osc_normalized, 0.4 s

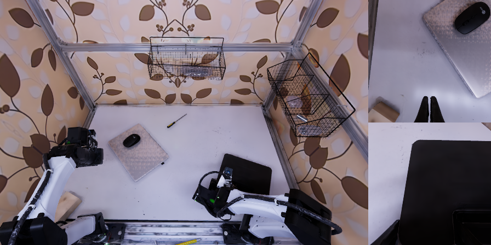R 191 -223 61, 72 -29 -63, -38 -93 0, 66. L 266 342 158, 41 7 -91, 12 -99 -2, 0. Camera -127 -54 893, 63 1 -77, 0 -100 -1

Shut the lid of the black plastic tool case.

[-0.005, -0.001, 0.002, -0.002, 0.004, 0.018, -0.87, 0.000, 0.000, 0.000, 0.000, 0.000, 0.000, 1.00]
